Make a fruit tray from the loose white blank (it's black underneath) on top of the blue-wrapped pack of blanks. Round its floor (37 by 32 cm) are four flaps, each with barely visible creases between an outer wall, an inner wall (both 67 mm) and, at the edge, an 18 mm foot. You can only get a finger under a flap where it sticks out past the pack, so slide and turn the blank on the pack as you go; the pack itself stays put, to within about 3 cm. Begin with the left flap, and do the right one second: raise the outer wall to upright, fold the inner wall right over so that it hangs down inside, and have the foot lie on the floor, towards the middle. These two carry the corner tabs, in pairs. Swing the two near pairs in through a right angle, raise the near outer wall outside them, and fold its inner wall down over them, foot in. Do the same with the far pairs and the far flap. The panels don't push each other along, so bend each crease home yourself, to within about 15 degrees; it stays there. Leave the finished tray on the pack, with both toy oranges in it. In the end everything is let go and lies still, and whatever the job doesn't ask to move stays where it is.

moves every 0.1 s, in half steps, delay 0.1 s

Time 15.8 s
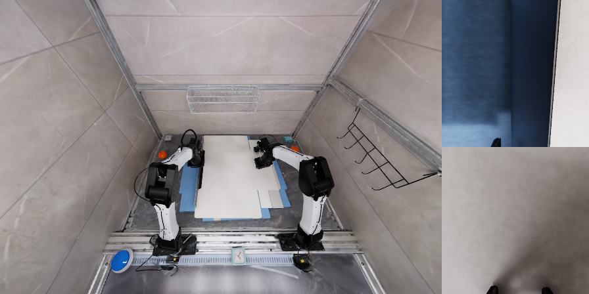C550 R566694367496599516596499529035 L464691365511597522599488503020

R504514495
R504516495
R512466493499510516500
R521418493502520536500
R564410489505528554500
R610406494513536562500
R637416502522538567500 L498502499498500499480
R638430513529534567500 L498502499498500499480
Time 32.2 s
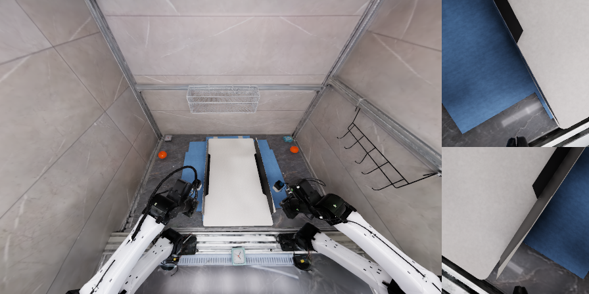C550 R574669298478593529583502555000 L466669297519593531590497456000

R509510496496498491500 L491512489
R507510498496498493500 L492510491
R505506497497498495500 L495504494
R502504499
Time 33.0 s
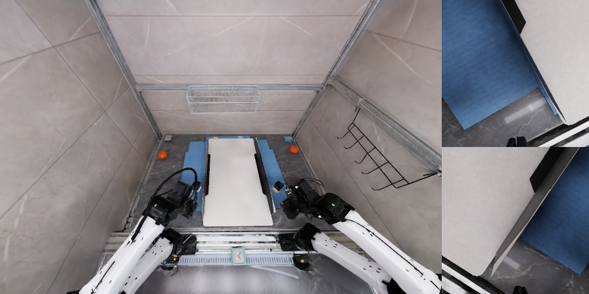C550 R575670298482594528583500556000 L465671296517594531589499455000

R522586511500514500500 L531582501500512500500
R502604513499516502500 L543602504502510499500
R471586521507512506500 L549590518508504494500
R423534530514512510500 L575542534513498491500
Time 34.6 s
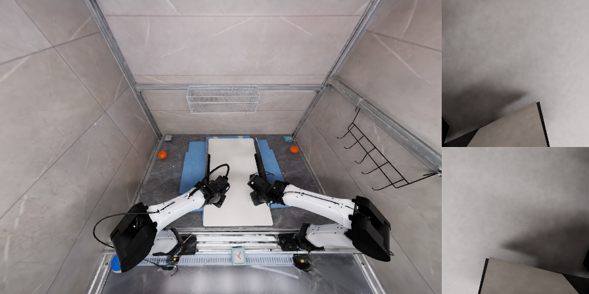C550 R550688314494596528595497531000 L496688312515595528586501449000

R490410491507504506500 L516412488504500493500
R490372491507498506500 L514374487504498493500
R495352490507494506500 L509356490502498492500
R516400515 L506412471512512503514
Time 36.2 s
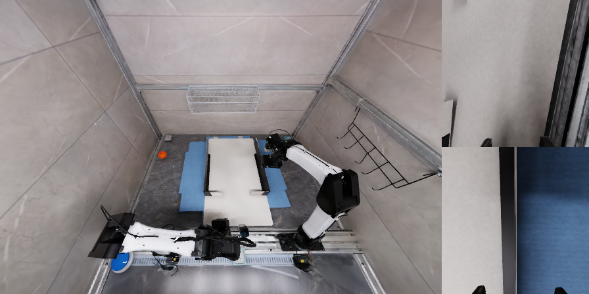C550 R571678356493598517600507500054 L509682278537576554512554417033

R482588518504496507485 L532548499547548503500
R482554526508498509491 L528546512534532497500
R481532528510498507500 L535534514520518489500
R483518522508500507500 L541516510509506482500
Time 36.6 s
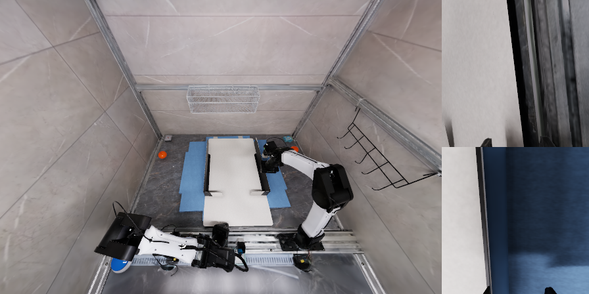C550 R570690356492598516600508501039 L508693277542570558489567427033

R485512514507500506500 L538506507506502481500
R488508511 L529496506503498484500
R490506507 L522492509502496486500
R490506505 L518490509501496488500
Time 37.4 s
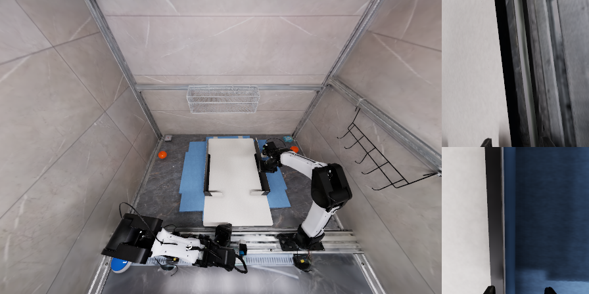C550 R569691358490598519600510502039 L512695277548566558492569428033

L505496506
L503496503
hold
hold
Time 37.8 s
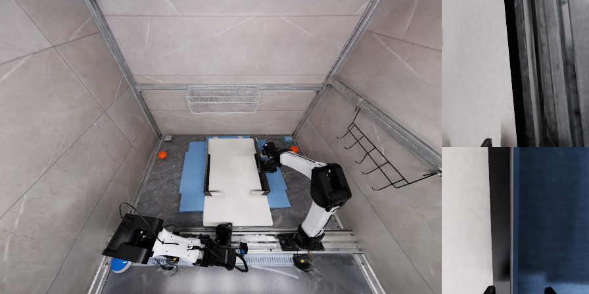C550 R568691358490598519599510502039 L513694278549564559494570429033

hold
hold
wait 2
R502498501500500500462
R500498500500500500462
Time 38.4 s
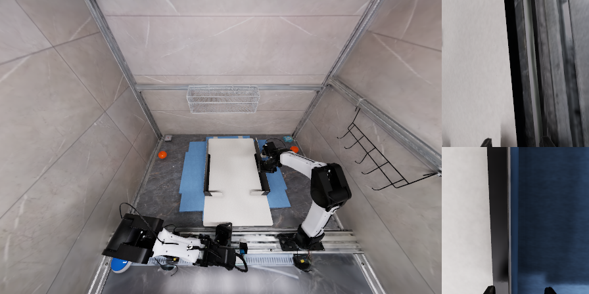C550 R568692358490598519599510501017 L513694278549564559494570429033

R502500501500500500484
hold
hold
hold
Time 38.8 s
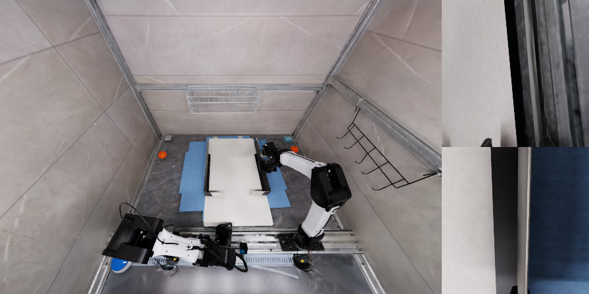C550 R568692358489598519599511501003 L513694278549564559494570429033

L497502512499494502500
L491502524499488502500
L488504534500484500500
L487506538499482502500
L490486528499488502500
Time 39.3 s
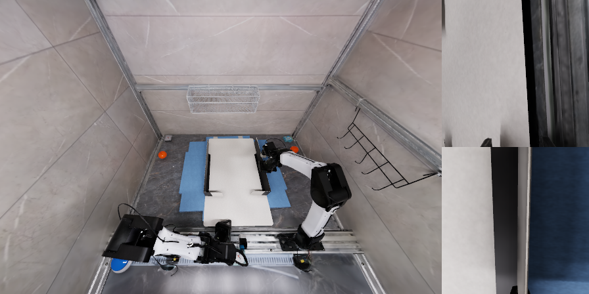C550 R568692358489598519599511501003 L511694283544564562499570428033

L494468519499494502500
L501448511500500500494
L507434510501502498494
L507444504499502502483
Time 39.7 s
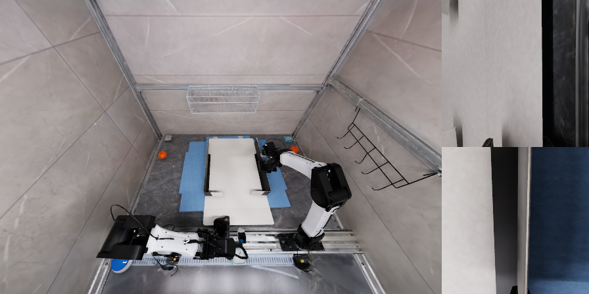C550 R568692358489598519599511501003 L510689286543563564504570429028

L502456499498504506487
L501476496498504508493
L501488496498504506500
L504492495
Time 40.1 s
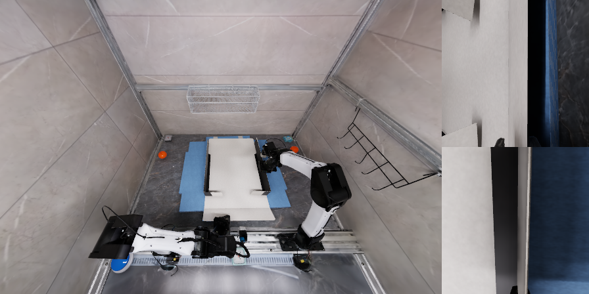C550 R568692358489598519599511501003 L510684287542564565503570429015

L507492496
L507492496
L510490495
L510490495
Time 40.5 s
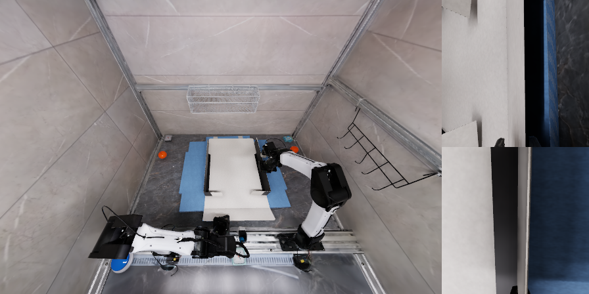C550 R568692358489598519599511501003 L509684287541564565502570429015

L509492496
L506496495
hold
hold
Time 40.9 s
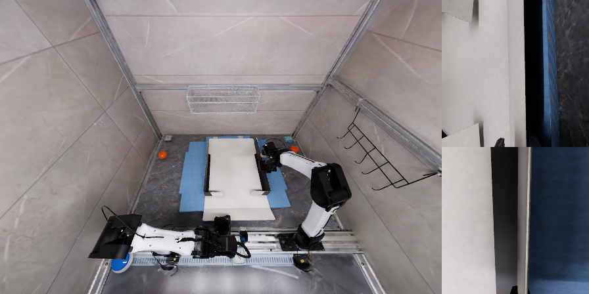C550 R568692358489598519599511501003 L510683286542565564501570428015

hold
L500500500500500500484
L500500500500500500484
hold
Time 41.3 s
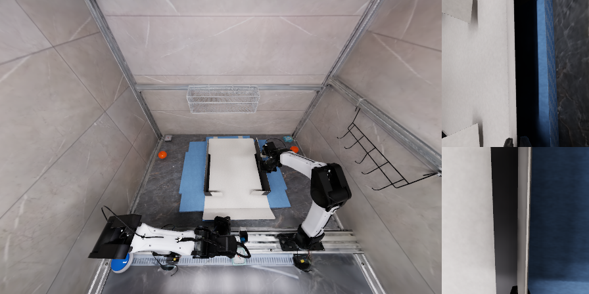C550 R568692358489598519599511501003 L510683286542565563502569428001

hold
hold
hold
L500482513485500500500
L499462525469500499500
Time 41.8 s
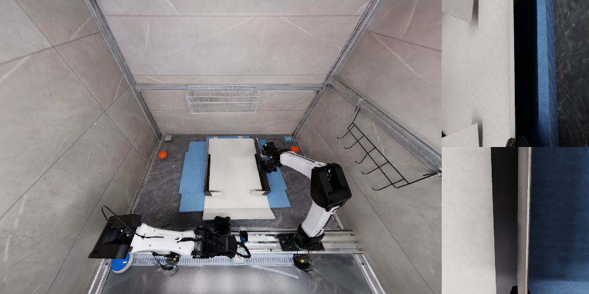C550 R568692358489598519599511501003 L510683286542566563502569427001

L498450535454502499500
L496456534448504501500
L497468530444504500499
L498476529442504500499
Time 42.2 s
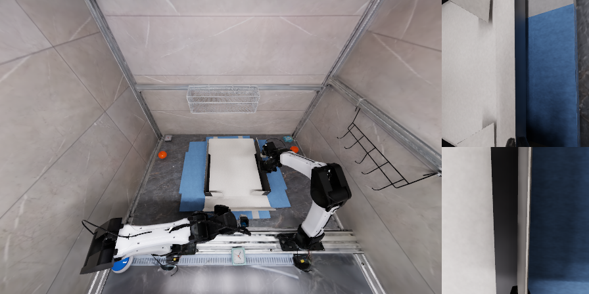C550 R568692358489598519599511502003 L511673295542577548503552414001

L498482537437504501500
L497482545437504501500
L496482563435504500500
L495484574435506500500
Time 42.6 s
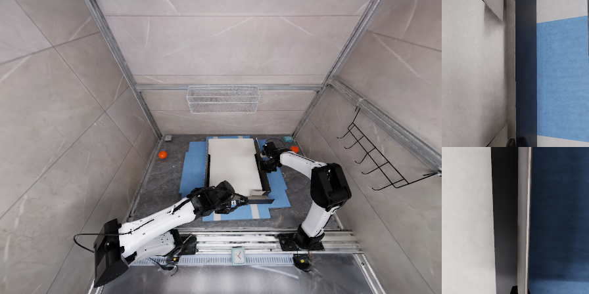C550 R568692358489598519599510502003 L511666307543587526504527404001

L494500577435506500500
L493512575435506500500
L493534560434506499500
L493546552434506498500
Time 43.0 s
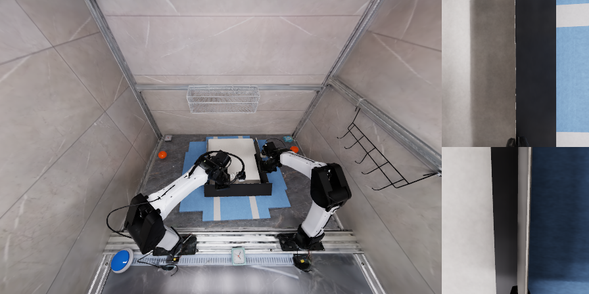C550 R568692358489598518599510503003 L511666326543590502505500400001

L494562527432506497500
L496574507432506497500
L497580476430504498499
L498582456430504498499
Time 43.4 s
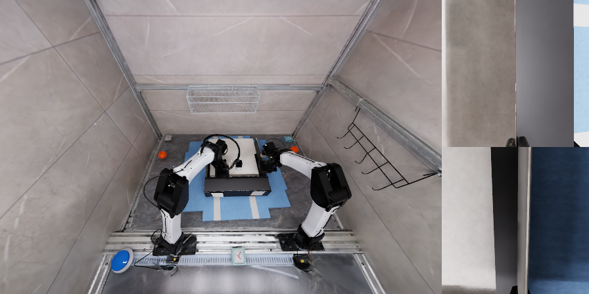C550 R568692358490598519599510502003 L510674335544588481504477403001

L498556449446504499499
L497530451461502499499
L495508459473502499540
L495502465479502500540
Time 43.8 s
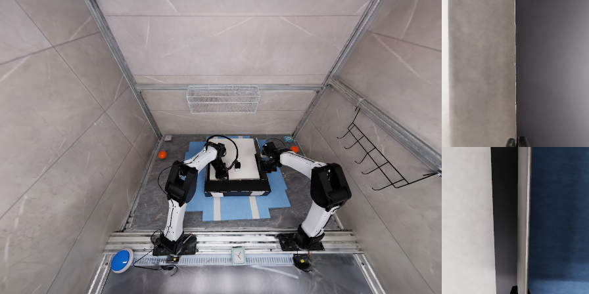C550 R568692358490598519599510502003 L510682333544583465503459409014

L498502470480500498528
L500504473482500499500
L502506480485500500500
L502508486489500501500
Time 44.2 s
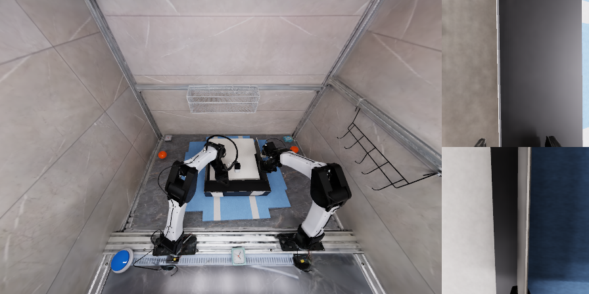C550 R568692358490598519599510501003 L510682330544580460502454411042

L500508494494498500500
L501504498
L499480516503500503517
L499458531508502507517
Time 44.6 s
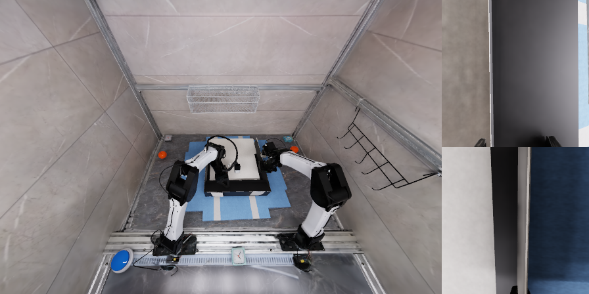C550 R568692358490598519599510501003 L510682329544579458503452413046

L499444527520504510521
L491442510527506516513
L483450480531506523516
L486438471543506525510
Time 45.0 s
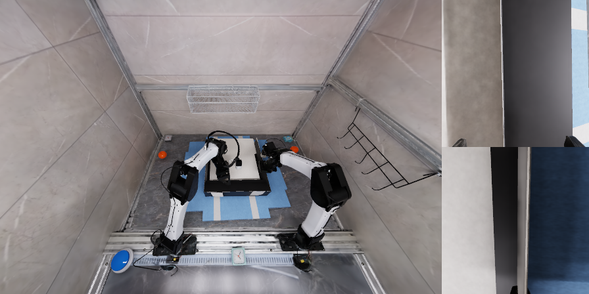C550 R568692358490598519599510501003 L511676332541583463502458409075

L489446459549504525505
L488464461553502526500
L489486466555498526500
L491496474555496524500
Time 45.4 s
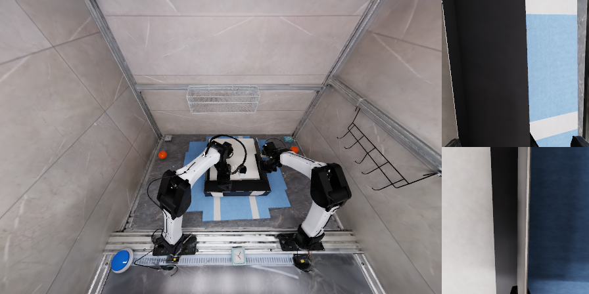C550 R568692358490598519599510501003 L510669321529593476499475403080

L494524498549492516500
L498546522541490508500
L499570539537488502500
L504578545534490499500
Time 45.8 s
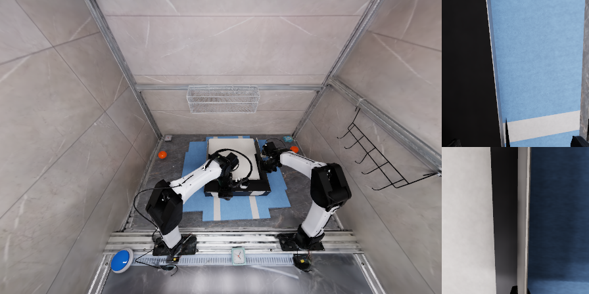C550 R568692358490598519599510501003 L509677315520597487500487401080

L507566540530492496482
L513552535528494496482
L514528529524494495476
L512512522520494495485
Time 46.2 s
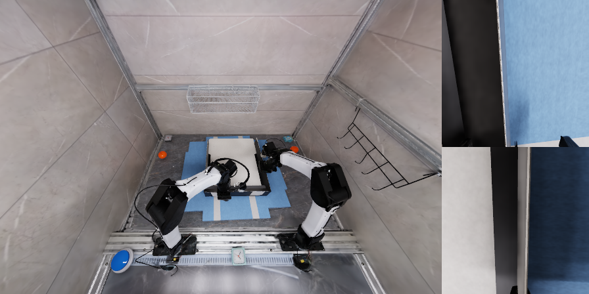C550 R568692358490598519599510501003 L508688316520598493501492400056

L510500522518494497478
L508496517515496498485
L504496514515496498478
L502496509513496500486
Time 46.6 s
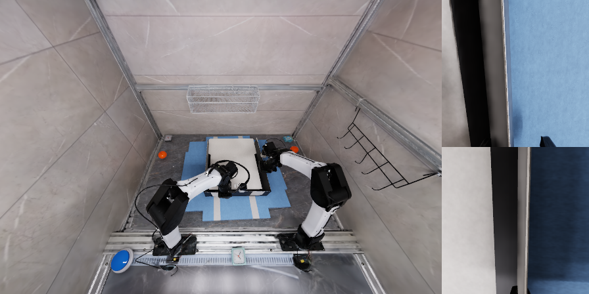C550 R568692358490598519599510501003 L509689316521598495501494400028

L501496511513496500472
L500492513513496500479
L500492513513496500493
L500492506511500499500
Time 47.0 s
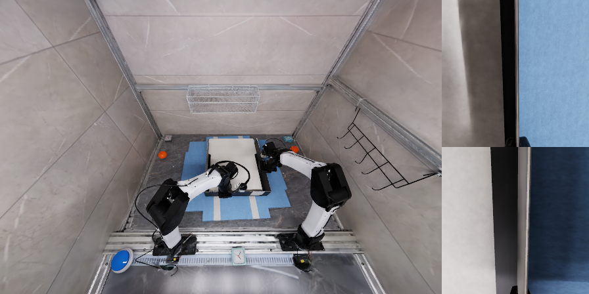C550 R568692358490598518599510501003 L510689317521598496503496400002

L501492504511500499500
L501492504509500498500
L500492506506500500520
L500492506504500499520
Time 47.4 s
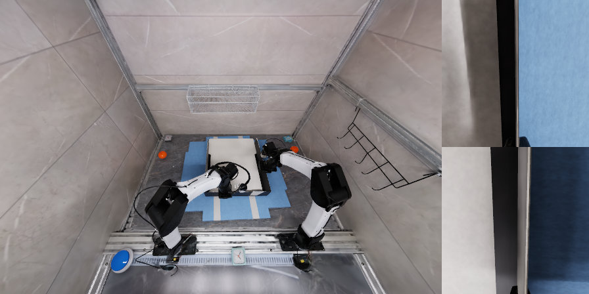C550 R568692358490598518599510501003 L510689317521598499503498400006

L500492506504500499515
L498494506
L499498504
hold
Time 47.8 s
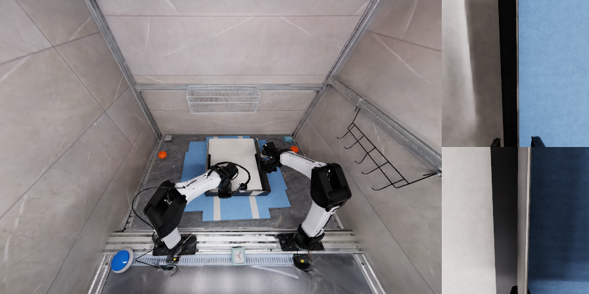C550 R568692358490598518599510501003 L510688317522598500503500400021

L508462502500498500512
L516424503500498500512
L528388504501498498506
L532370503
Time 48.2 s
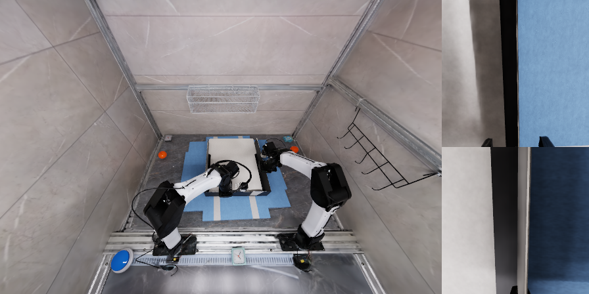C550 R568692358490598518599510501003 L512680319522597502502501400033

R498492499 L488412542499474498508
R498484499 L447460582495450496508
R500484465 L417500620492432493511
R502482430500498500498 L413508643493424490507
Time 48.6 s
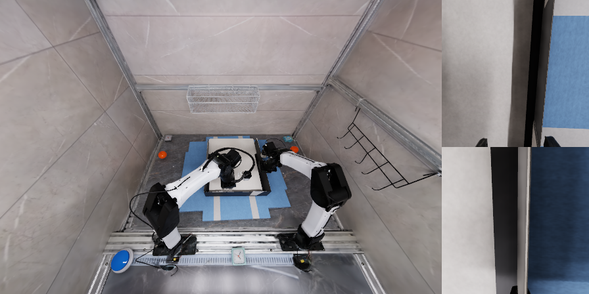C550 R568692358490598519599510501003 L508668329525597508519503402043

R501488396 L431508651496424484511
R499492381498494499498 L443510654499426481508
R496492420499494498520 L446508657500426477512
R498492458501498498520 L445506661503424476508
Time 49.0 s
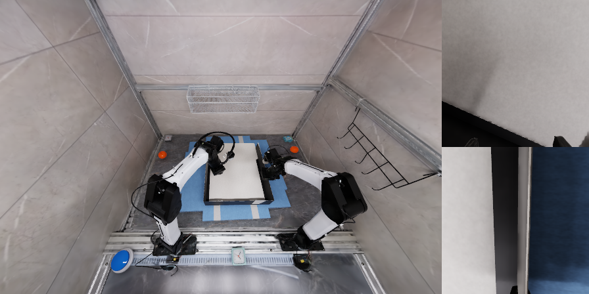C550 R569691342489598518599511503008 L494668352524595518555501416057

R500492487501500498515 L442506664503424476511
R501496488 L442506662503424476508
R501496488 L446508649503430476512
R501496488 L451512634502434478508
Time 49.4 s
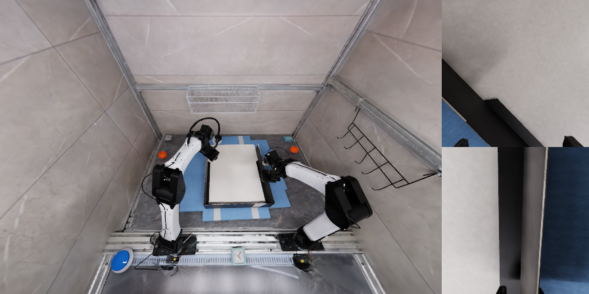C550 R568691342489598518599511503022 L483668376524592531582498442072

R502452499498500499511 L465514600501448482500
R504408509498500499511 L474514574498460485500
R502370521500500500506 L486518542496474491500
R503354526 L493518523496484493500
